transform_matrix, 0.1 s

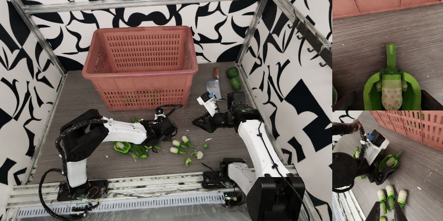R 202 -189 180, 35 73 -58, 64 -64 -42, 19. L 257 -30 26, 62 -10 -78, -18 -98 -2, 84. Camera -186 -45 841, 57 -3 -82, -7 -100 -2
right matrix: 0.681 0.641 0.353 0.202 0.224 -0.642 0.733 -0.189 0.697 -0.420 -0.581 0.180; gripper: 0.019
left matrix: 0.761 -0.185 0.622 0.257 -0.157 -0.983 -0.099 -0.030 0.630 -0.023 -0.776 0.026; gripper: 0.084

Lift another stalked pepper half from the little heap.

right matrix: 0.681 0.642 0.353 0.202 0.224 -0.641 0.734 -0.188 0.697 -0.420 -0.581 0.180; gripper: 0.018
left matrix: 0.755 -0.187 0.628 0.264 -0.145 -0.982 -0.118 -0.036 0.639 -0.002 -0.769 0.020
